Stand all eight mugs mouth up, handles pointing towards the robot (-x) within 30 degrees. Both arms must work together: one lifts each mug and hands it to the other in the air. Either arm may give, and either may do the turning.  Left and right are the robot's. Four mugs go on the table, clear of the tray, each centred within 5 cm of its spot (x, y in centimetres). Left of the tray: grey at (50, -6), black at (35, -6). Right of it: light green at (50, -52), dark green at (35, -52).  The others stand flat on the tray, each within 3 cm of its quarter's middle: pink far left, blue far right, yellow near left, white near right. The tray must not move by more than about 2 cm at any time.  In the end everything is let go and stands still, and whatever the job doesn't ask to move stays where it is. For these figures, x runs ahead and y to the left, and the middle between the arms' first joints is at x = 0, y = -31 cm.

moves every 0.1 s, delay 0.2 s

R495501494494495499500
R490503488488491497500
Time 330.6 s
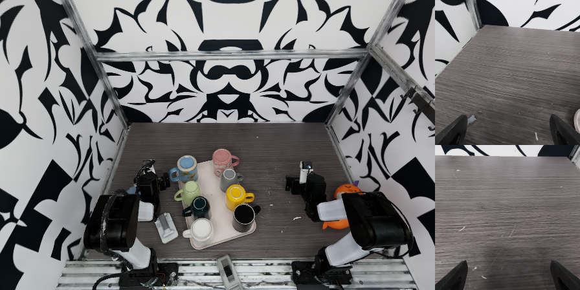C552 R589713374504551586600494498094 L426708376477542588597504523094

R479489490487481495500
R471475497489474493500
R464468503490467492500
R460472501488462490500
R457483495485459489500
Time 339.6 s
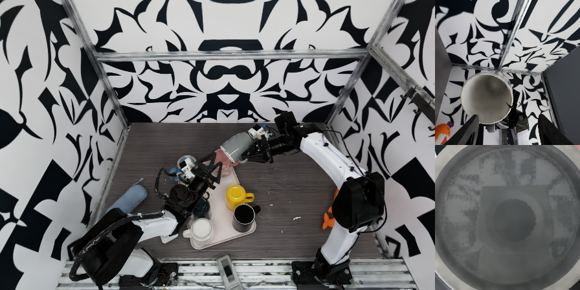C552 R520658361407534485533594507013 L499656361555477580470405493068

R500502500
R500502500
R500502500
R501502501
R501502501
R501502501 L505498506
L509497512499499501500
L517494519
L521496523498499501500
L521500524
L518502524498499502500
L512505518498499502500
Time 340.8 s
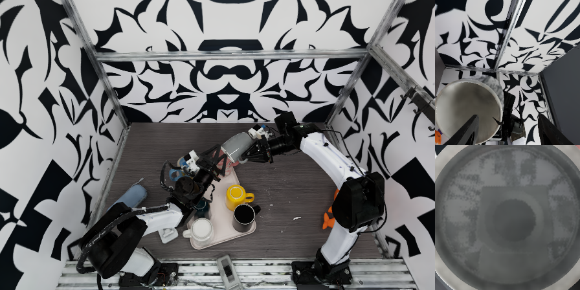C552 R520658361407534484533594507013 L505650367554474580468406491068

L508506513
L504508508498500502460
L502509505498500502460
L501509504498500502460
L499502502500499500471
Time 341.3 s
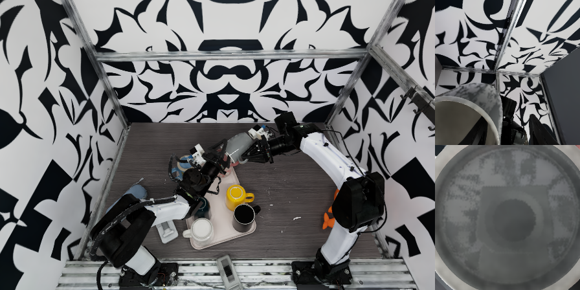C552 R520658361407534484533594507013 L508651372554476580469405492029

L498499502501499499482
R499503504506500499490 L498498502500500497491
R499503504506500499490 L498498502500500498491
R499503504506500499490 L499498501500500498491
R501503501505499499530 L500498500
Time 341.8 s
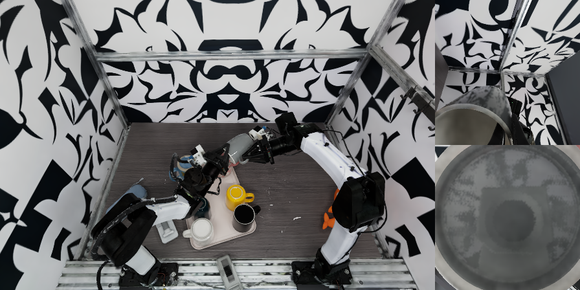C552 R521657360407532483532595501013 L509652372555477580472404492009

R503503497503498498530 L500498500
R510497501502499500523 L499510506498502509491
R516491503496501502500 L498517510497505520491
R528492513493506506500 L487519521497505530491
R539492525492512510500 L478524528496504539491
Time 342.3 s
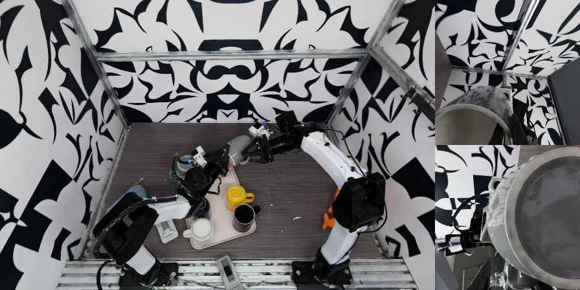C552 R522657362407535486533593518041 L509654374556482581473404497009

R533498521489513513500 L471526531495505545491
R522506512485512514500 L469515531497507545491
R508509502483509514500 L468502529500509544491
R501504500484508515500 L467499527501511544491
R500501502486507515500 L465506526500512545491
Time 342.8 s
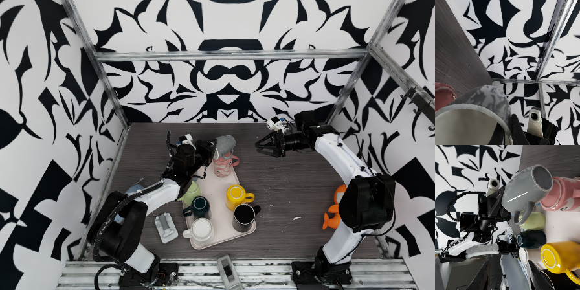C552 R534659372404528504528595516042 L494664391556518581519402508009

R499501502486506514500 L463519526496513546491
R498502502487506514500 L461529524493513547491
R497504501487505513500 L459531520491514548491
R497504499487505514500 L459530515489515547491
R497503500488506514500 L458528511488516546491
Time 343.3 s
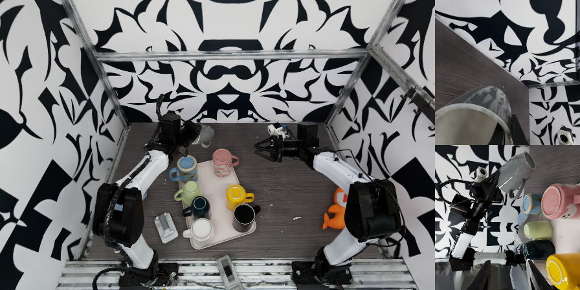C552 R534663374402515513516598511042 L477665407546547576564424509009

R496508500487506514527 L457532505485515545491
R495513501486507515526 L457538498481515544491
R495522502483506514514 L462545490476514541491
R496528501481506514500 L466550484472514538492
R497527501481505512500 L473551481473512533491
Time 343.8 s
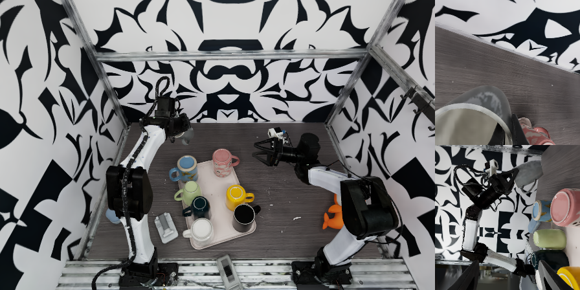C552 R532665374402500520502600510067 L463674417524575562593464507009

R497526500481504510500 L479551480474511528492
R499519500483502507500 L485549478478509522492
R500515499485501505500 L489546480482508517492
R501514499485501503500 L494538478486507512492
R501517499484500502500 L497531478488507508492
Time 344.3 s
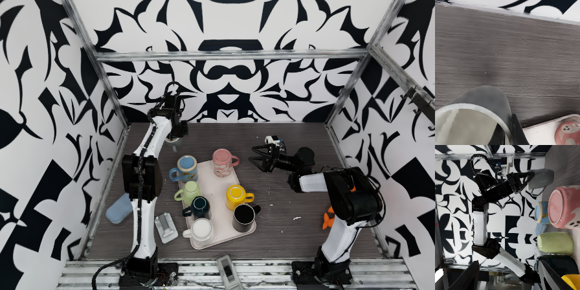C552 R531669374403491524492600505067 L455693416505591540600492506009

R500520500483500502500 L499523479490506506491
R500521500483500501500 L499517483492506506492
R500518500484500501500 L499511486494506505492
R500511500488500501500 L499510486494506505492
R500506501492500501500 L499510485494505505492
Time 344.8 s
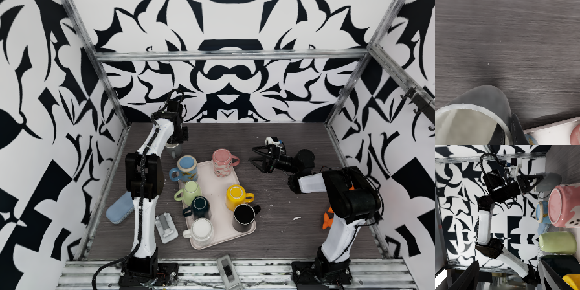C552 R531671374404491525491600500067 L455698414502593536600496505009

R500505501495500500500 L499510485494505505492
R500504500497500500500 L500507487494504504492
R500502500 L500502490496503503492
L499499493498502501492
L498498496
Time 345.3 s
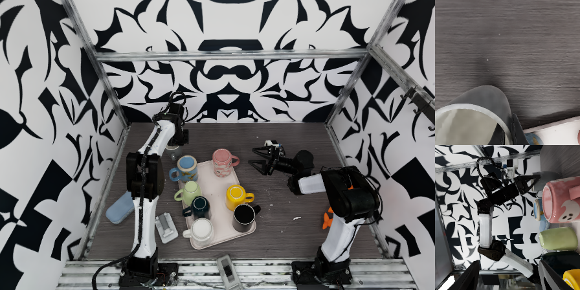C552 R531674374404492526490599491067 L455701411500595532600499501009

L498498497
L499496498
L499496499
L499496500
L499496500
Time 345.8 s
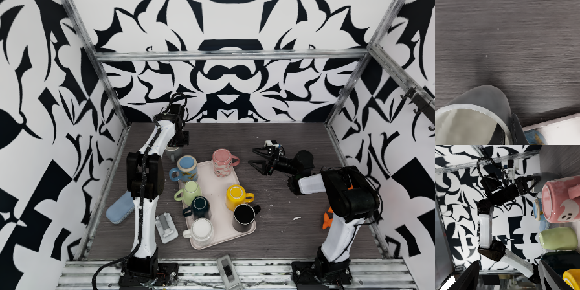C552 R531674374404492526490599491068 L455702410500595530600500499009

L499495500
L500496500
L500495500
L500495501
L501494501
L501495501
L501496501
L501498501
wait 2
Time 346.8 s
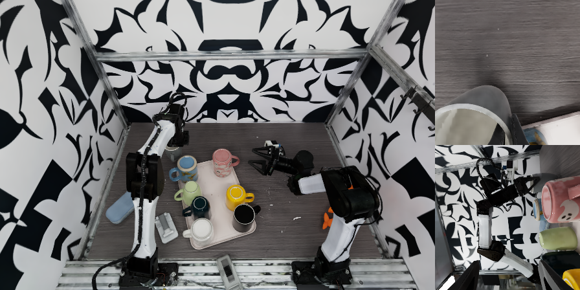C552 R531674374404492526490599491068 L455701410500595531600500499009

hold
L499502503
L499505506
L499508505
L500511505
L500514505
L500516505
L500520502498500501492
L499521500
L499519500498500501526
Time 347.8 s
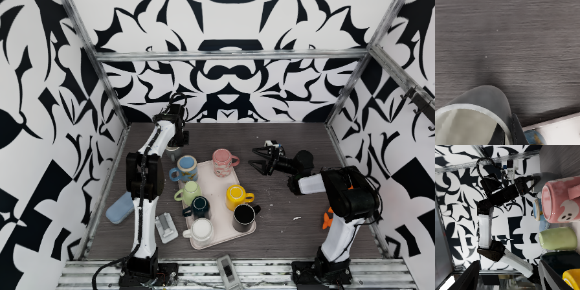C552 R531674374404492526490599492068 L455702411501595531600499499009

L499517500498500501526
L499511497497500501519
L498510492494500501500
L498499486493502502500
L499486482492505503500
